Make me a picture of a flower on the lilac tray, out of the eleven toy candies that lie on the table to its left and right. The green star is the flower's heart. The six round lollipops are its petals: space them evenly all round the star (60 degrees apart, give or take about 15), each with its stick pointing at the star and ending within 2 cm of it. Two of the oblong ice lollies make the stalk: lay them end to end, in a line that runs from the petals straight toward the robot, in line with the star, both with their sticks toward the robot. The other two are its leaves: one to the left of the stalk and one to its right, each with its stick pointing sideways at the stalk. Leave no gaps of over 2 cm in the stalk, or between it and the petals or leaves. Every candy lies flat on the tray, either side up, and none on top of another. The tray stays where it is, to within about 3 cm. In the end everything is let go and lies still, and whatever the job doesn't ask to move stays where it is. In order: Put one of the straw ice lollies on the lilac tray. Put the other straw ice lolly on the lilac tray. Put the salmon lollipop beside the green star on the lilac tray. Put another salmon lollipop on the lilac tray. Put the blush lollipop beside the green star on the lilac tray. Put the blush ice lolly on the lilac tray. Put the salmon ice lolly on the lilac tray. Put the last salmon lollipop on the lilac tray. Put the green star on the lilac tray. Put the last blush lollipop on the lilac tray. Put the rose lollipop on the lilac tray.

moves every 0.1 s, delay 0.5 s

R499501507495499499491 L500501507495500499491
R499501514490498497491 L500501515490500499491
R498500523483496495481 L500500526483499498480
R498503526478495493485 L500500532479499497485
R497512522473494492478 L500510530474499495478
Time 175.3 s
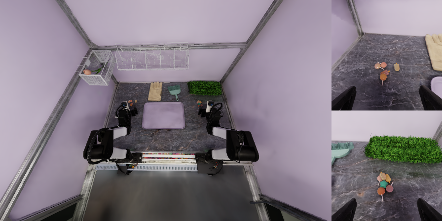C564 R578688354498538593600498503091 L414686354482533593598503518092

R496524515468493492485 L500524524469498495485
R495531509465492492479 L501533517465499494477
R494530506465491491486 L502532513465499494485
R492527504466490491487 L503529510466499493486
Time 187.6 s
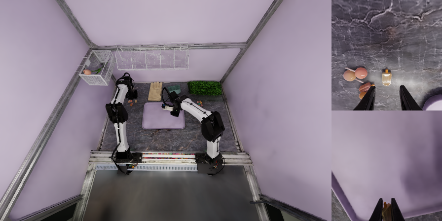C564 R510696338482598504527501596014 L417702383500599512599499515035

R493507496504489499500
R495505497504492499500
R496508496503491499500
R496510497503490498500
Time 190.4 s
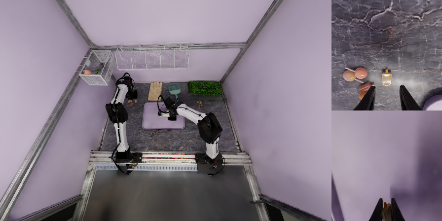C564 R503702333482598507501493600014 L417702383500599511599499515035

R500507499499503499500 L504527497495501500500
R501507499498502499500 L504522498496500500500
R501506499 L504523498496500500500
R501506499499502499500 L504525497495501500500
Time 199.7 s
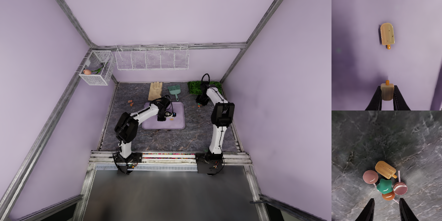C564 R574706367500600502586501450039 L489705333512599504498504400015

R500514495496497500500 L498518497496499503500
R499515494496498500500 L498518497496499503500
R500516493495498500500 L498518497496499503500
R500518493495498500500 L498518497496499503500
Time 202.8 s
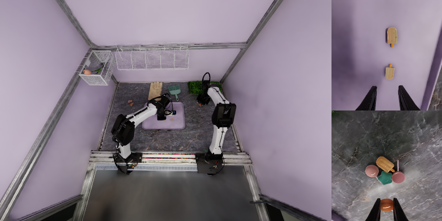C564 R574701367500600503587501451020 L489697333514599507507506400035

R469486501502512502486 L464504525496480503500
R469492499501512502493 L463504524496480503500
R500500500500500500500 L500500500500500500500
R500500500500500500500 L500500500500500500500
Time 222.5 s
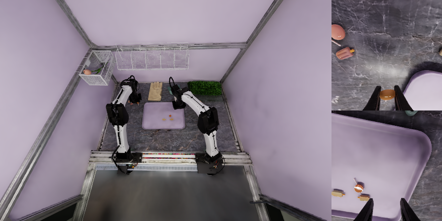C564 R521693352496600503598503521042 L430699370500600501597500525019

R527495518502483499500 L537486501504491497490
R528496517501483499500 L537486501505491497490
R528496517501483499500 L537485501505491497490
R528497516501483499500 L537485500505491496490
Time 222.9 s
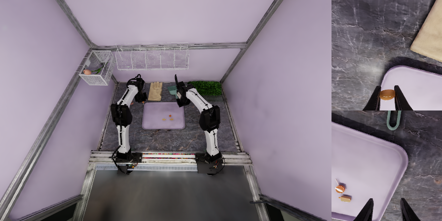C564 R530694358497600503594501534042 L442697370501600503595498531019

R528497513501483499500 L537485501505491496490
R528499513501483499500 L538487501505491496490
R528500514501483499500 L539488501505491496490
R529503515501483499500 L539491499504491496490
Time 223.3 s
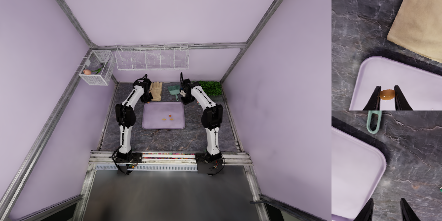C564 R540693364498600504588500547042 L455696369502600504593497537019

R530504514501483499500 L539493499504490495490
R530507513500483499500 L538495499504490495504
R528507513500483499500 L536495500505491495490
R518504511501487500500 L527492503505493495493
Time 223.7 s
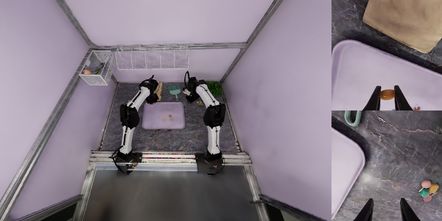C564 R551694368499600504581499559042 L467696366503600505591495542019

R514505508501487500500 L523492505505493495493
R511505507501488500500 L519492506505493495493
R511505509501489500500 L517493507505494496490
R508507510501489501500 L517493506504494496490
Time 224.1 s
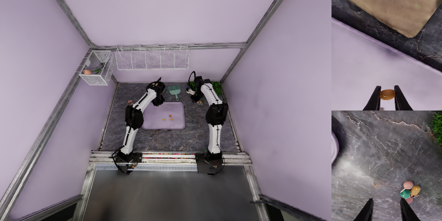C564 R562696372500600504572498569042 L480699363504600505588494548019

R508506509502489501500 L514493506504495496490
R506504507502490501500 L512492507504495496490
R502502507502492501500 L508490507504496497490
R500504506502492501500 L507491507504496497490
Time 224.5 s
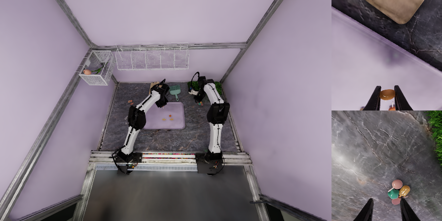C564 R568699374500600503564498577042 L487702362505600506585492553019

R499506507501492501500 L507492507504496497490
R500507508502492501500 L508493508504496497490
R500506507502493501500 L507493508504497497490
R500502506502495501500 L505492507503498497490
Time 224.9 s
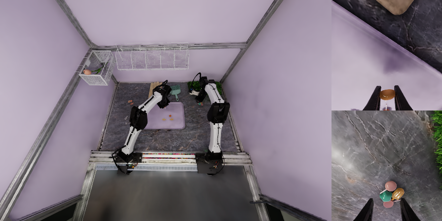C564 R572701376501600503557497582042 L490704361506600507582492556019

R499500505502497501500 L504488507504498497490
R499500504 L503486507504499497490
R498500504 L503485507504499497504
R498500503 L503485506503499498500
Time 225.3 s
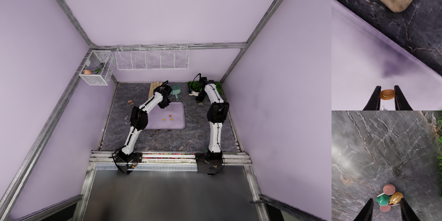C564 R572704377501600503551497586042 L491706362506600507580491559019

R499500503 L502486505503499498490
R499500502 L502487504503500498490
L500492501
L499493500501500499504
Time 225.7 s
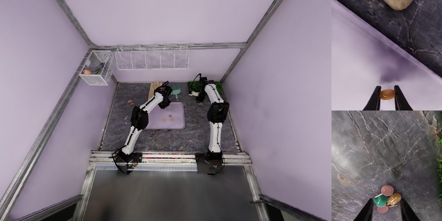C564 R572704377501600503548497588042 L492707362506600507580491560019

L499493500501500499490
L499493500501500500493
L499494500501500500493
L499494500501500500493
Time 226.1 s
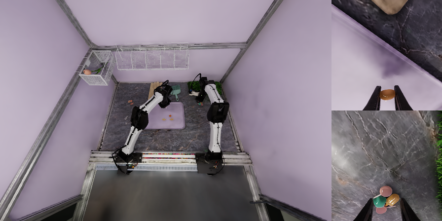C564 R572704378501600504548496588042 L493705363507599509579488560019

L499496500
hold
L499502500
L499503499
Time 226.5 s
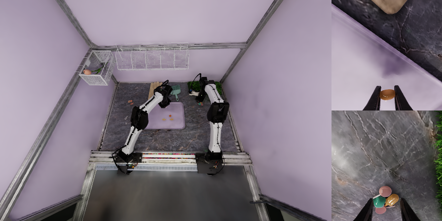C564 R572704378501600505548496588042 L493705363508599509579488560019

L499503499
L499503499
L499502500
L499502500
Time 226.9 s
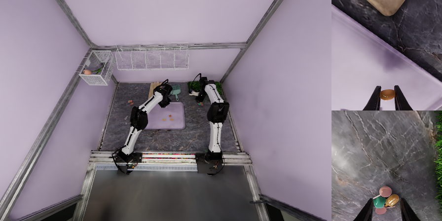C564 R572704378500600505548496588042 L493703363509599511579487560019

L499502500
L499502500
L499502500
L499502500
R497506499498498500500 L499508500499500501490
R494511498497495500500 L499514499498500502490
R495515497496495500500 L499518498497500502504
R496514496496496499500 L498522498496500502500
R497510497497498500500 L498525497496500503490
R497507498 L498527497495500503490
R497506498 L498525497496500503504
R497506498498499500500 L498522497496500502500
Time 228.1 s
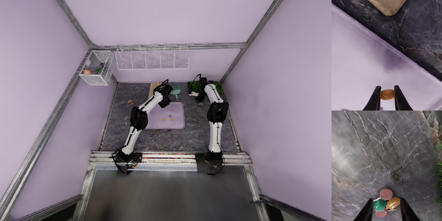C564 R572706378500600503547498588042 L493703363508599510579487560019

R497508497 L499519498497500502490
R497511497497499500500 L498520497497500502490
R498513496497499500500 L498522497496500502504
R497515495496498500500 L498523497496500502500
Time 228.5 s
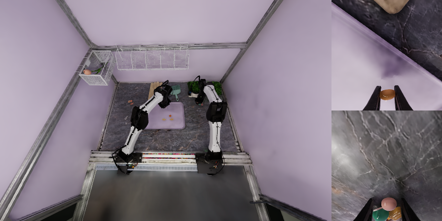C564 R572710377500600500546500589042 L493706363507599508579489560019

R497517495496498500500 L498524497496500502490
R497519494495499500500 L498523497496500502490
R497519494495499500500 L499519498497500502504
R497519494495499500500 L499518498497500502500
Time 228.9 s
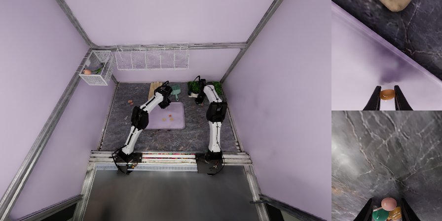C564 R572710377500600500546500589042 L492707362506600507579491560019

R497519494495499500500 L499517498497500502490
R497519494495499500500 L499517498497500502490
R498519494495499500500 L499517498497500502504
R497519494496498500500 L499517498497500502500
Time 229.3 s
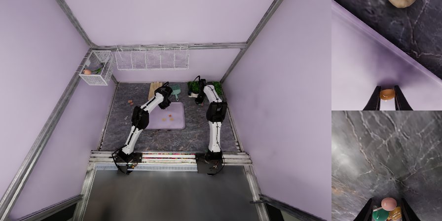C564 R572710377500600500545500589042 L492710362505600506579492560019

R497519494496499500500 L499517498497500501490
R498519494495499500500 L499516498
R498519493495499500500 L499516498498500501504
R497519494496498500484 L500509500499500500500
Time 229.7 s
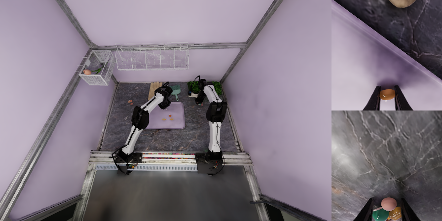C564 R572710377500600499545501589042 L492710362505600506579492560019

R497519494496499500484 L501500501501500499490
R497519492495499500480 L501501501501500499514
R497518490494499500488 L501501501501500499512
R497518490494499500494 L500501500500500500509
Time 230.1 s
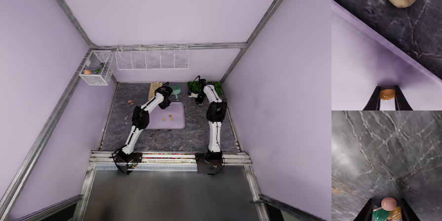C564 R572710377500600499545501589042 L492710362505600505579493560019

R497518490494499500495 L497502498
R497518490494499500495 L497502498
R497518490494499500495 L497502498
R497494496500499500505 L499488500502500499500
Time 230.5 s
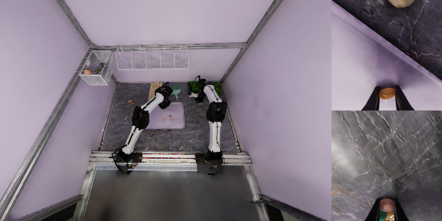C564 R572710378500600501545499589021 L493710362506600506579492560026

R497470502505499500500 L501473502505500498500
R494457497505501500500 L496461499505500498500
R491443491505504500500 L491448496504500498500
R482439490505506501500 L482445501504501498522
R473438492507508501500 L475445507506501497522
R468446496508509501500 L466454514506501498512
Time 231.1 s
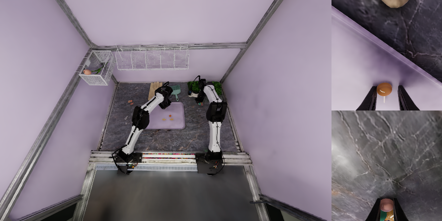C564 R572710378500600501545499589021 L493709363506600507579491560030

R466455498508510501500 L462462517505501499500
R467460499508511501500 L462469516504502499500
R469461500508511501500 L464472515504503499500
R470461501509512502500 L465472515505504499500
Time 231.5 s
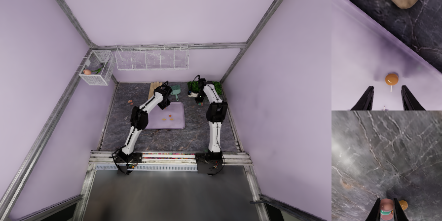C564 R570706375500600499547501588021 L490705361505600505579493560045

R470461501509512502500 L465471514505504499500
R470461502509512502500 L464471513505504499500
R469461502510512502500 L463471512505504499500
R468461502510512503500 L463471510505504499500
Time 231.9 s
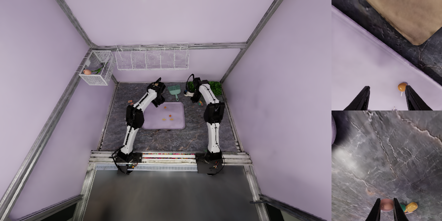C564 R559703373500600499553501585021 L477701365504600505578494562051

R468463502510512503500 L463471509505504500500
R468463502510512503500 L463470508505504500500
R468463503510512504500 L463470509505504500500
R468463503510512504500 L462470507505504499500
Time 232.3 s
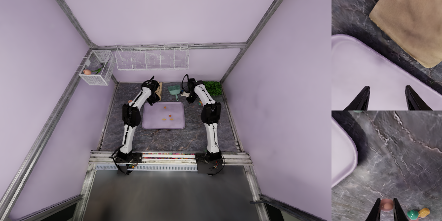C564 R550702372500600499560501580021 L465701369502600504579496562051

R468464502510512504500 L462470507505504499500
R467467501510512504500 L462470506505504500500
R467469500509511504500 L463470505505504500500
R467471500509511504500 L463472504506504500500
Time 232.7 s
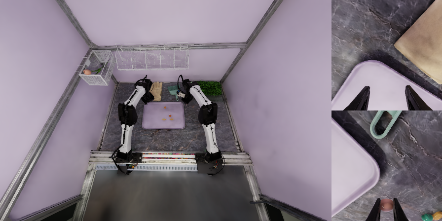C564 R540702369500600500566500575021 L453701371501600502579498561051

R467473501509512505500 L462473505506504500500
R467476502509512505500 L461476505506504500500
R466478502509512505500 L461478507506504500500
R465482502509512505500 L462483506506504500500
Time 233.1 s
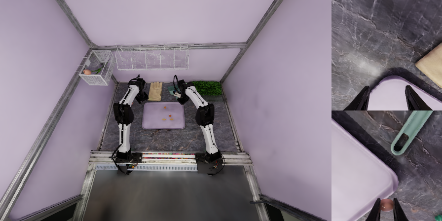C564 R531701367499600501572500569021 L440701372500600500579500561051

R466485502508511505500 L465487506505504500500
R474485505508509504500 L475488506505504500500
R476489506507509504500 L480491507505504500500
R478489507507509504500 L484494508505503500500
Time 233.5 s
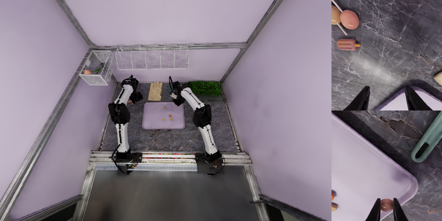C564 R522701364499600502578500563021 L427701372500600499580501561051

R479488507507509504500 L485496509505503500500
R480487507507508504500 L486500508504502500500
R481486508507508504500 L488502508504502500500
R484486509508508505500 L490503508503502500500
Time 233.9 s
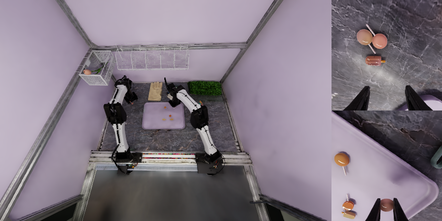C564 R513702361498600503582500557021 L416701372500600499580501560051

R487484510508506504500 L493501508503502500500
R488486509507506504500 L494500509504502500500
R489485509506506504500 L494499510505502500500
R489488509506506503500 L494499511505501500500
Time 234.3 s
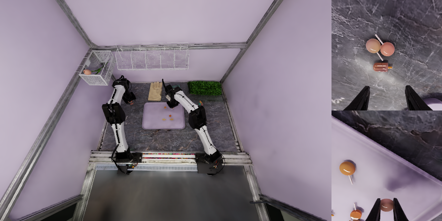C564 R509705360498600503586500552021 L412702373500600500581500559051

R489489509506506503500 L494499510504501500500
R490486509507504503500 L495498509504501500500
R490481510507503503500 L496495509504501500500
R491480510507502503500 L497492510505501500500
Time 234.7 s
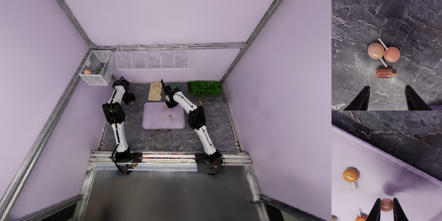C564 R507706360497600504588501547021 L410705372500600499581501558051

R492480509507502503500 L497491509505501500500
R493480508506502503500 L497491509505501500500
R494481507506501503500 L497491509505501500500
R495481507505501503500 L498491507504501500500
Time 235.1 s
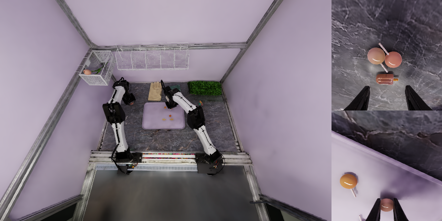C564 R507708360497600504590501544021 L410707373500600498581501558051

R497484506505500502500 L499491506503500499500
R498484505504500502500 L501492504
R499486503503500501500 L501495502
R500489502 L502499498
